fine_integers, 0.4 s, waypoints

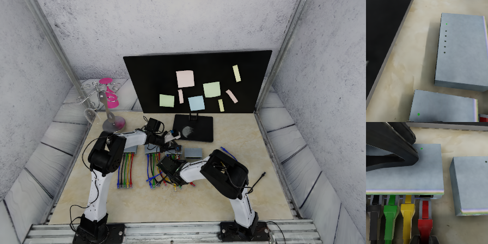R 331 -25 22, 76 -5 -65, -6 -100 0, 5. L 424 -9 38, 9 -79 -61, -99 -11 0, 14. Camera -146 -47 877, 67 -1 -74, -1 -100 -1
33078,-2523,2175,28295,-846,13009,539,42419,-851,3768,17799,-15965,8741,1424

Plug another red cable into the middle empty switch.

33219,-2455,2160,28341,-756,12856,0,42090,-862,2493,18071,-15897,8496,1416
